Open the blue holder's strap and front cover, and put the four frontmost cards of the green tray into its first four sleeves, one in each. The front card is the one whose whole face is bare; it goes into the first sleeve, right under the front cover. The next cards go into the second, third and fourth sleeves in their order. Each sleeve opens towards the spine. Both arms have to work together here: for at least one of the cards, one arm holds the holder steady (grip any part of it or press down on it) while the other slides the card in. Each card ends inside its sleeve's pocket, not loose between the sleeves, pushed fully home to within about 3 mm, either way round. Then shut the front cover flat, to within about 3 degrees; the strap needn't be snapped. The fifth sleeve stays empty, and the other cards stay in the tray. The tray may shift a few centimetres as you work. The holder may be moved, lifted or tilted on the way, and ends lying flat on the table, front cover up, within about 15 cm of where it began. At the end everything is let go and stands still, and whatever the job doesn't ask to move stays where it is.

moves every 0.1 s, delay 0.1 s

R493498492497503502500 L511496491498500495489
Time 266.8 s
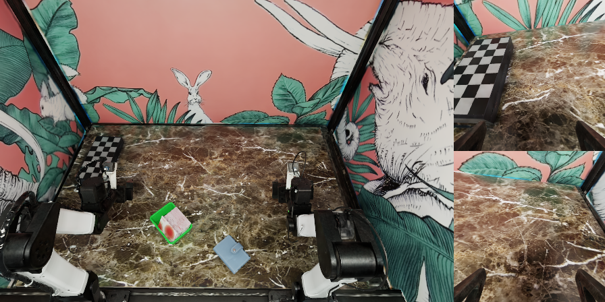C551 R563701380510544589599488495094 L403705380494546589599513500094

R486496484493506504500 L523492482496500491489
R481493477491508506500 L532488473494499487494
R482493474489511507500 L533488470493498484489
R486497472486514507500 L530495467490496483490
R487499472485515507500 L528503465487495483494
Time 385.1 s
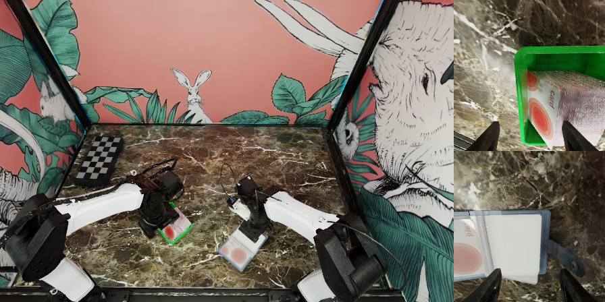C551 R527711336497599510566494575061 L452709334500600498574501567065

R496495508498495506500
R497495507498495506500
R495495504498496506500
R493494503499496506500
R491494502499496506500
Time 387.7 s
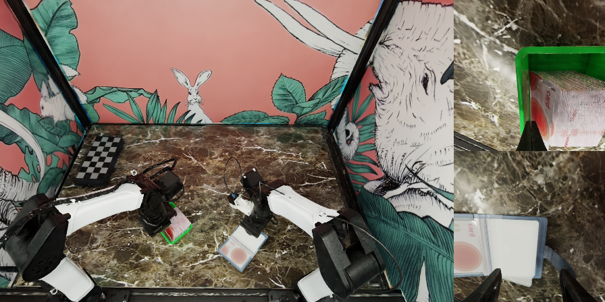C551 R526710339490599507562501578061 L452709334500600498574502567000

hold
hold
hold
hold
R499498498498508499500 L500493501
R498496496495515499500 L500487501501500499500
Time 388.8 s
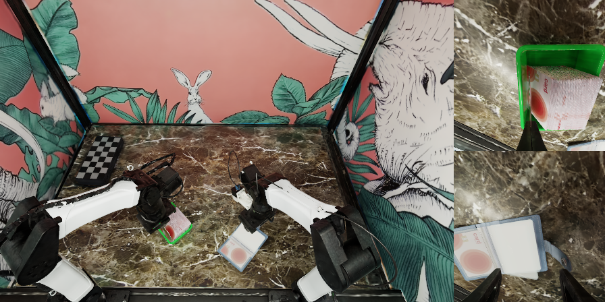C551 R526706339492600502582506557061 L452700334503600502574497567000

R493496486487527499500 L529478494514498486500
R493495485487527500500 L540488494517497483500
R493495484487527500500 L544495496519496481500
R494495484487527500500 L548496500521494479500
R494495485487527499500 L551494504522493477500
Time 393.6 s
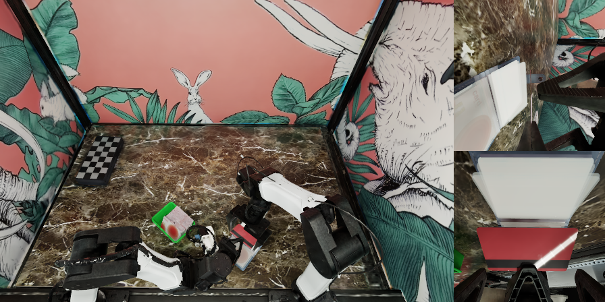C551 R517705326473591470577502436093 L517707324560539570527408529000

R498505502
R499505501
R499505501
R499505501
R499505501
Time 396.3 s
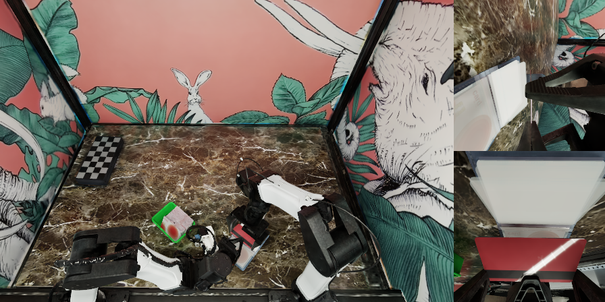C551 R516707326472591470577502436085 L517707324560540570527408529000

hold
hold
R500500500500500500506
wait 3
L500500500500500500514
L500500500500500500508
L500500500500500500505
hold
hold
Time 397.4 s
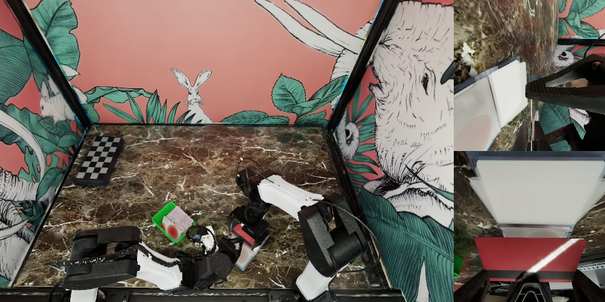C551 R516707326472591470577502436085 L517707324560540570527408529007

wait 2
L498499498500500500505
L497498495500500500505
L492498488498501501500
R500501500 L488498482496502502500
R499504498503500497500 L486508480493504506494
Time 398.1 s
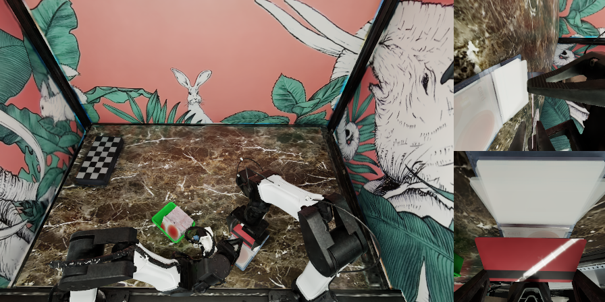C551 R516707326472591470577502436085 L515706321561541568528409530011

R498507495506500494500 L486519480490506509494
R498506497506500494500 L490521486491505509500
R499506499511501492500 L493527489492504509496
R499506502514502491500 L496527492494503507500
R499507501514502491500 L498525494495503505500
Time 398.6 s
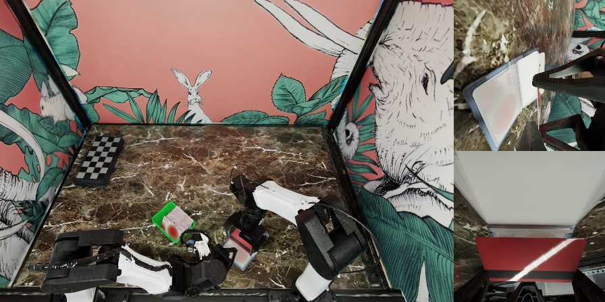C551 R515711322480594473579499438085 L511710316561551561536414536000

R499506504513503492500 L498527497497501504500
R500506507511504494500 L498528499498500504500
R500505507510504495500 L499526500499499503500
R500503507509503496500 L500521501
R499503507508502497500 L501518501499498501500
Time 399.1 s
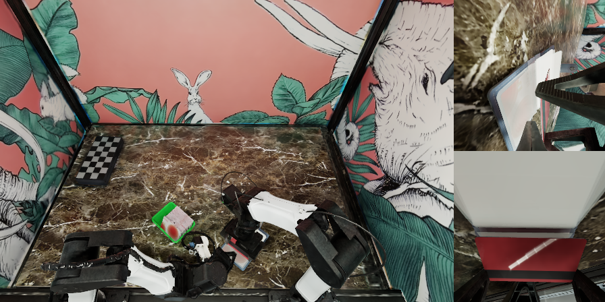C551 R514714320487597480578498438085 L511716315560554559539416537000

R499503507507502499500 L501517501
R499505507506502499500 L501517502500497501500
R499503506505502499500 L501514502500497500500
R499500507505501500500 L501510502
R500499507504501499500 L501508502
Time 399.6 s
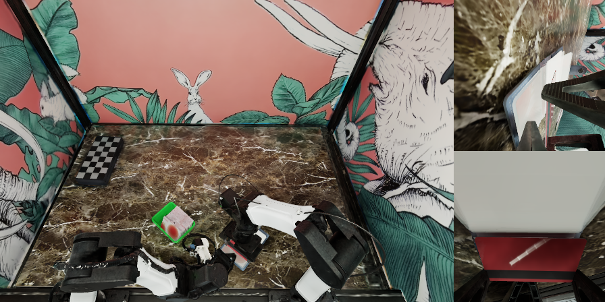C551 R513716320488598483577499437085 L511719315559555559538416539000

R501499506504501499500 L500508502
R501499506504501499500 L500508501
R501499506504501499500 L500508501
R501499504503500499500 L500508501
R501498503 L499508501
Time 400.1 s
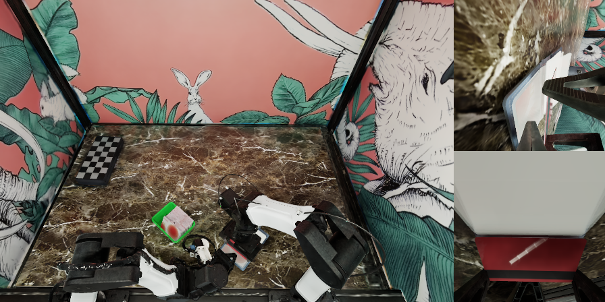C551 R514716321488598485577500436085 L512719316559553561536415539000

R501498501 L498507500500500503500
R500498501 L497507499499500504500
L496507499499501504500
L496507499499501504500
L496507498499501503500
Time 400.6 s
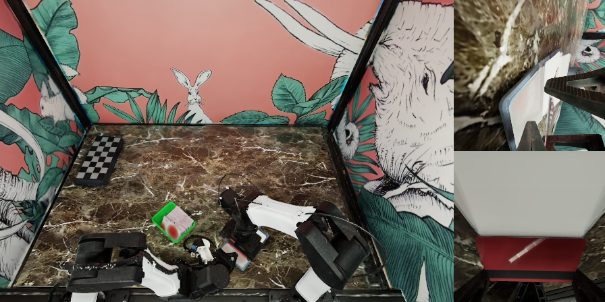C551 R514716321489598487577500436085 L512719316559553561536415539000

L496506499499501503500
L497506499
L497506499
L497506498
L497505498
L497505499
L497505499
L497505499
L497505498
L497505499
L497505499
R500501500 L497505499
R500502500 L497505498
R500504500 L497505499
R500505500 L497505499
R500505500 L497504499
R500505500 L497504498
R500505500 L497504499
R500506500 L497504499
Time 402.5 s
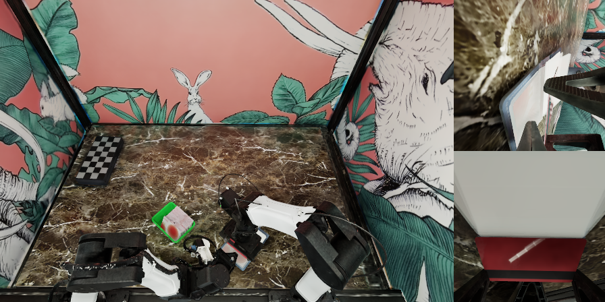C551 R514716321488598487577501436085 L512719316559553561536415539000

R500505499 L497504499
R500504500 L497504498
R500503499 L497505499
R500503499 L497504499
R500503499 L497504499
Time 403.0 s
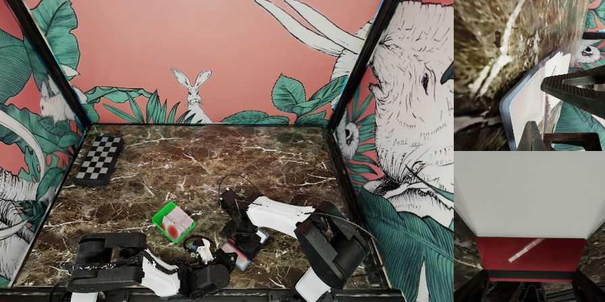C551 R514717321488598487577501436085 L512719316559553561536415539000

R500502499 L497504498
L497504499
L497504499
L497504499
L497504498
L497504499
L497504499
L497505499
L497504498
L497504498
L497504499
L497504499
L497504499
L497504499
L497505499
L497504499
L497504498
L497504498
L497504498
L497504499
L497504499
L497504499
L497504499
L497504499
L497504499
R502500502 L497504499
R504500503 L497504499
R506500505 L497504498
R507500505 L497505498
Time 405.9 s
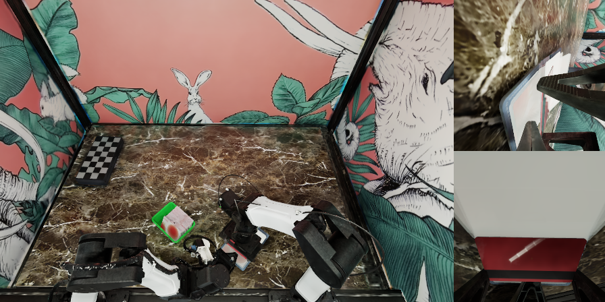C551 R514718321489598487577501437085 L512719316559553561536415539000

R507500505 L497504499
R506500503 L497504499
R505500502 L497504499
R504500502 L497504499
R504500502 L497504499
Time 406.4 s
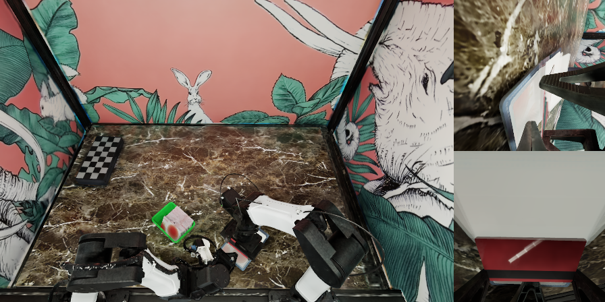C551 R514718322488598487577501437085 L512719316559553561536415539000

R504500502 L497504499
R504500502 L497504499
R503500501 L497504499
R502500501 L497504498
L497504498
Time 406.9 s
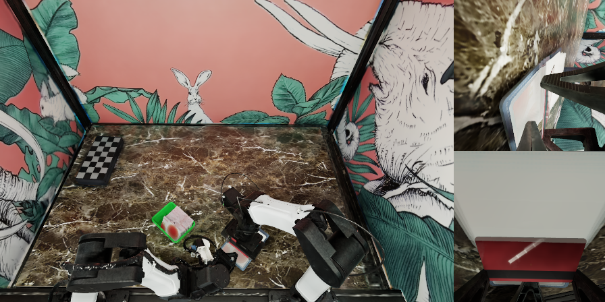C551 R515718322488598486578501437085 L512719316559553561536415539000

L497504499
L497504499
L497504499
L497504498
L497504499
R502499501 L497504499
R502499501 L497504499
R502499501 L497504498
R502500503502501498500 L497504498
R502502505504501497500 L497504499
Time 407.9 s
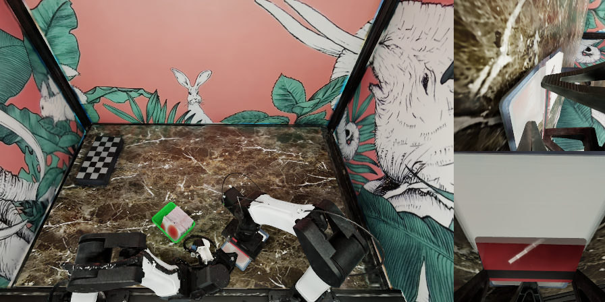C551 R516718323488598486578501437085 L512719316559553561536415539000

R503502507506501496500 L497504499
R504503509507501495500 L497504499
R506503511507501495500 L497504499
R507503512506501496500 L497504499
R506503511505501496500 L497504499
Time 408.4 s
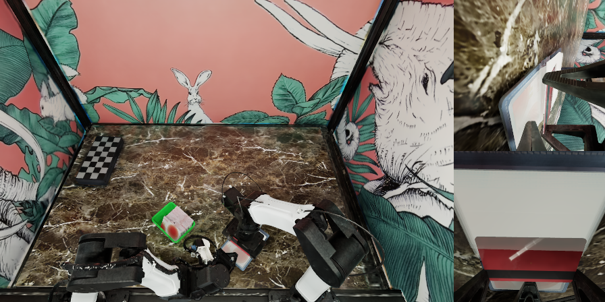C551 R517718324491599490577500437085 L512719316559553561536415539000

R506503511505501497500 L497505499
R507503512506501496500 L497504499
R507503512505501496500 L497504498
R507503512505500496500 L497504498
R507503513506500497500 L497504499
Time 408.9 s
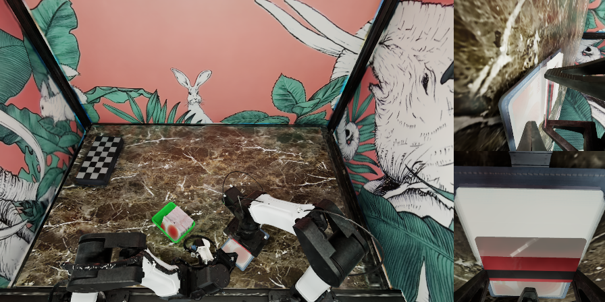C551 R518718326493599492577500436085 L512719316559553561536415539000

R507503512505500497500 L497504499
R506503511505500497500 L497504499
R505503510505500497500 L497505498
R504503510505501497500 L497504499
R504502509505501497500 L497505499
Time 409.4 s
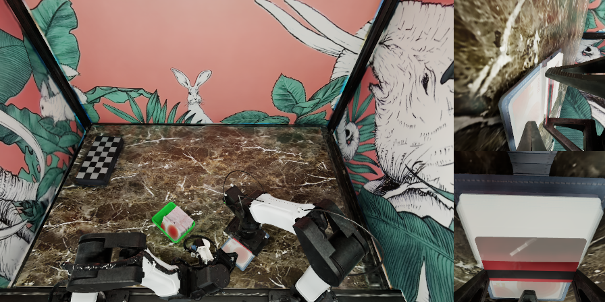C551 R519718326494600493578500437085 L512719316559553561536415539000

R503502509504501498500 L497504499
R503502508504501498500 L497505499
R501501505 L497504499
R498500502 L497504499
R498500502 L497505498
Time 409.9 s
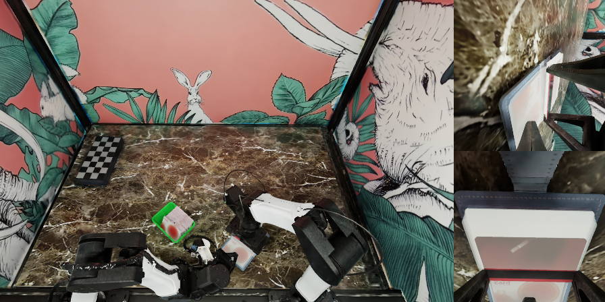C551 R520719328497600496577500436085 L512719316559553561536415539000

R498500502 L497504498
R498500501 L497504499
L497505499
L497505499
R499500500500500500514 L497504499
R500500501500500500509 L497504499
R499500500500500501506 L497504499
L497504498
R499500498 L497504498
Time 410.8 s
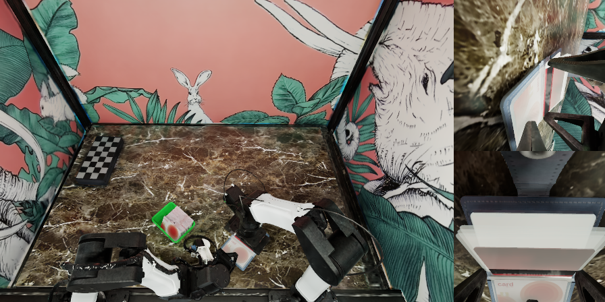C551 R520719329497600498576501436093 L512719316559553561536415539000

R499500498 L497504499
R500494499500499500500 L497504499
R501489499502499500500 L497505499
R504486503508500498500 L497504499
R507484506514500496500 L497504499
R507486506516500496500 L497504499
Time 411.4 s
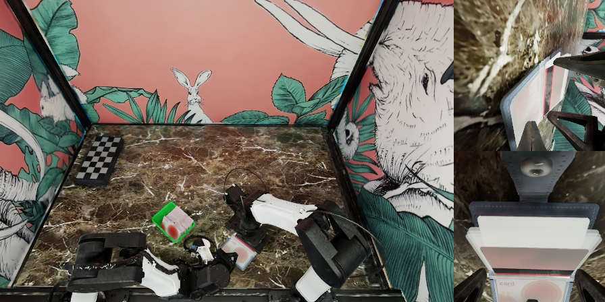C551 R522717331500600505577504436093 L512719316559553561536415539000

R506489505516501496500 L497504499
R505491506515502497500 L497504499
R501493505510502499500 L497504499
R499495503505480496500 L497504499
R497496501501458492500 L497504499
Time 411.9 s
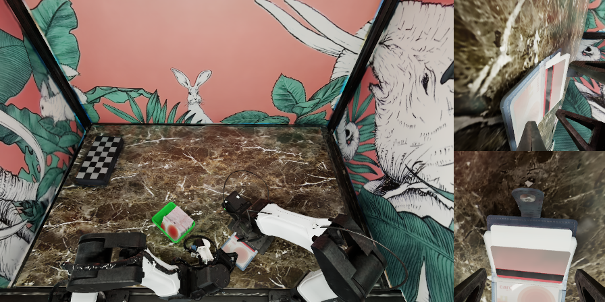C551 R525714333507597522580508440093 L512719316559553561536415539000

R496497499498439487467 L497504499
R496497497497428485467 L497504499
R495497497496423484483 L497504499
R495498496495421484500 L497504498
R494497496495419483500 L497504498
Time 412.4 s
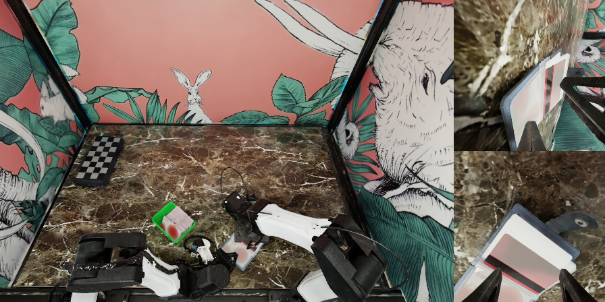C551 R524714334507597523599490514061 L512719316559553561536415539000

R494497496495419483500 L497504499
R493500495496440489500 L497504499
R492502494496462495500 L497504499
R492504493497479499500 L497504499
R491505493497489502500 L497504499
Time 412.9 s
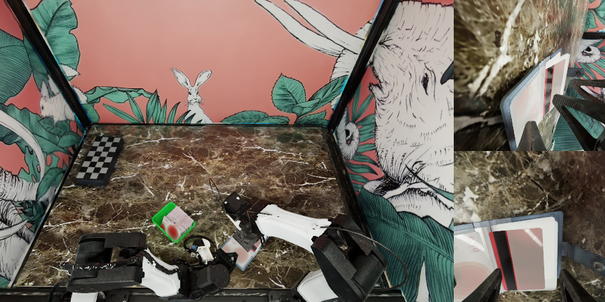C551 R524715333506597524567478571061 L512719316559553561536415539000

R491504494497493503500 L497504499
R491502495497496503500 L497504499
R492502495497497503500 L497504499
R492501495497497503500 L497504498
R492501495497497503500 L497504498
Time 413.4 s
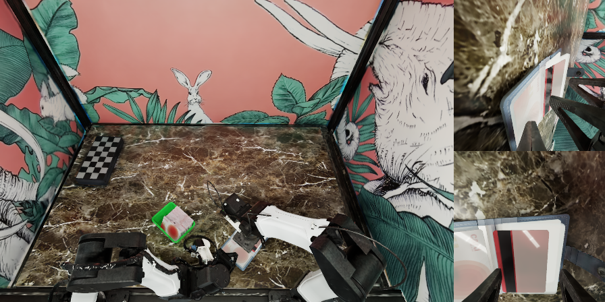C551 R523715333506597524564478573061 L512719316559553561536415539000

R492501495497498503500 L497505499
R493501495497498503500 L497504499
R494500496498499503500 L497504499
R495500497498499503500 L497504499
R497499499 L497504499
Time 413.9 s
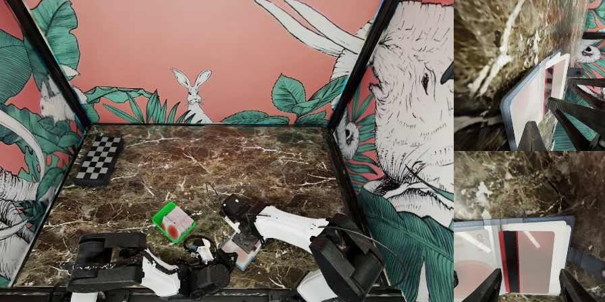C551 R522716332505597522563480575061 L512719316559553561536415539000

R498499500 L497505499
L497504498
L497504499
R500499502 L497504499
R500499502 L497504499
R500499501 L497504498
L497504498
L497504499
L497504499
L497504499
R501499502 L497504499
R502499504 L497504499
R502501503 L497504499
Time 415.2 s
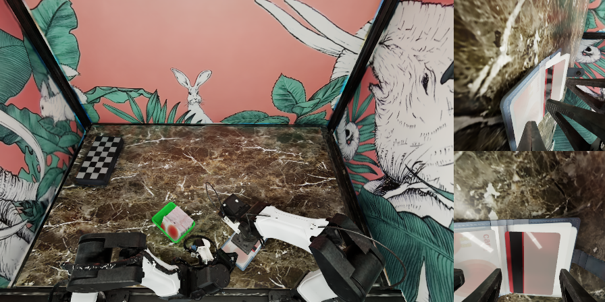C551 R522716331503598521563482576061 L512719316559553561536415539000

R502503503 L497504499
R501505501 L497504499
R502507500 L497504499
R503507499 L497504499
R504508498 L497504499
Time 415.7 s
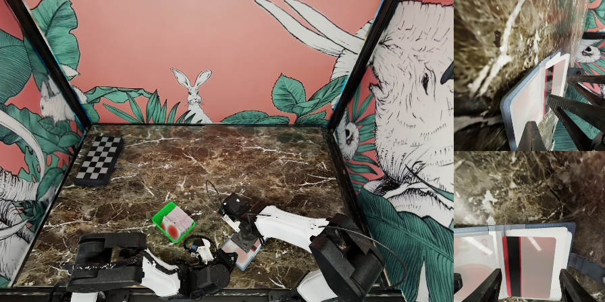C551 R521716333501597523563481575061 L512719316559553561536415539000

R505509497 L497505499
R505509496 L497504499
R506509496498501498500 L497504499
R506508496 L497504498
R506508495498500498500 L497504498
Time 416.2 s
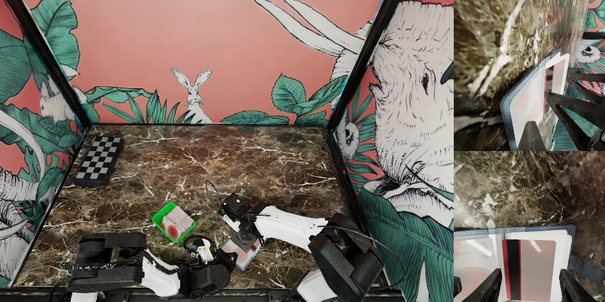C551 R521716333501597524563481575061 L512719316559553561536415539000

R506507496498500498500 L497504499
R505506496 L497504499
R503503498 L497504499
R501502499 L497504499
L497504499
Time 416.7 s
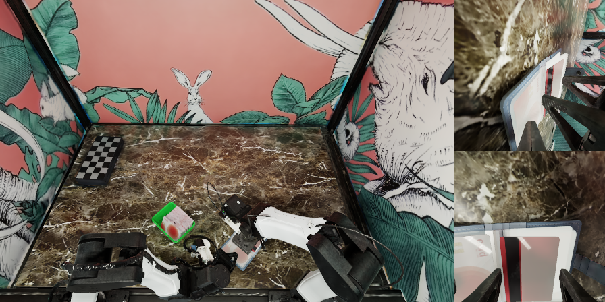C551 R522718332503597522563481575061 L512719316559553561536415539000

L497504499
L497504499
L497504499
L497504499
L497504499
R502500502 L497504499
R504500503 L497504498
R505500505 L497505498
R505499505 L497504499
R505499505 L497504499
R505499506 L497504499
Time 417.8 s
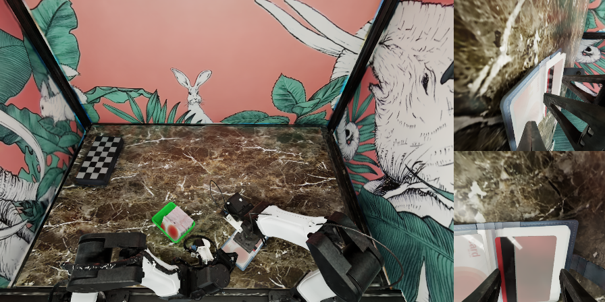C551 R524718333502598521563482575061 L512719316559553561536415539000

R505499506 L497504499
R505499506 L497504499
R503499505 L497504499
R501499503 L497504498
R501499503 L497504499
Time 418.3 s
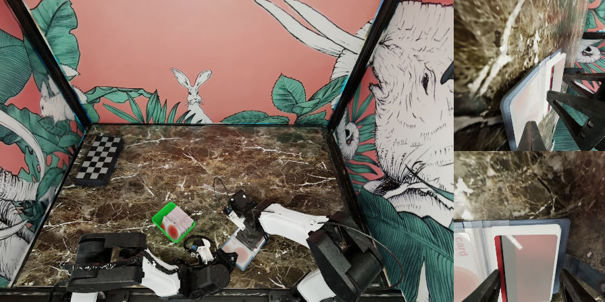C551 R525718335502598521563483576061 L512719316559553561536415539000

R501499503 L497504499
R501499503 L497504499
R501499503 L497504499
R501499502 L497504499
R501499502 L497504499
R501499502 L497504498
R501499502 L497504498
R501499502 L497504499
R501499502 L497504499
R501499502 L497504499
R498494500 L497504499
R495489497 L497504499
R494485497498501502500 L497504499
R495480498495501504500 L497504499
R496481499490501509500 L497504499
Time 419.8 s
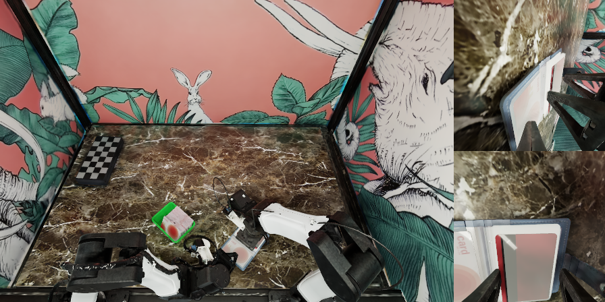C551 R525717334502598519563484576061 L512719316559553561536415539000

R498484499486500513500 L497504499
R498489495481498517500 L497504499
R495492490478495519500 L497504499
R492495487476494520484 L497504499
R491495487475493522484 L497504498
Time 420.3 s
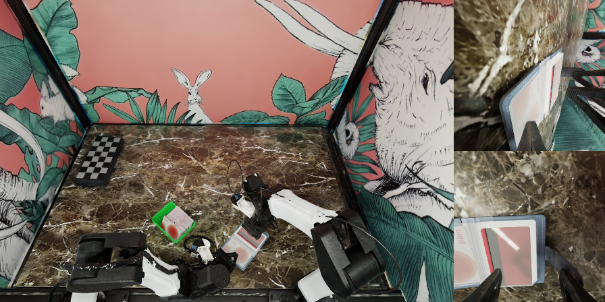C551 R529713339489599505568504573054 L512719316559553561536415539000

R490494486475493523491 L497505498
R490492487475494523500 L497504499
R488491486476494524500 L497504499
R488490486476495524500 L497504499
R488491486476496525500 L497505499
